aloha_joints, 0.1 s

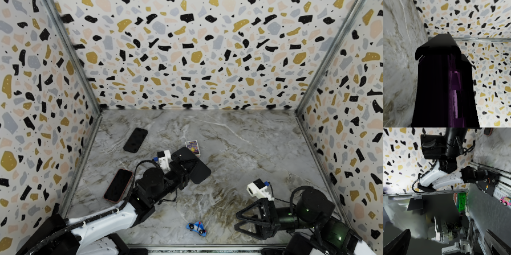R joints 47 22 30 -17 -46 86, 45 -80 286, -3 99 -11, -3 -11 -99, 92. L joints -42 66 23 39 6 -91, 262 41 230, 67 -74 -6, 6 -3 100, 9. Camera -138 62 889, 65 -1 -76, 0 -100 1
[-0.733, 1.156, 0.403, 0.680, 0.100, -1.589, 0.10, 0.819, 0.376, 0.518, -0.297, -0.796, 1.504, 0.99]

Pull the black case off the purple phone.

[-0.724, 1.181, 0.434, 0.713, 0.067, -1.578, 0.00, 0.819, 0.376, 0.518, -0.297, -0.796, 1.504, 1.00]
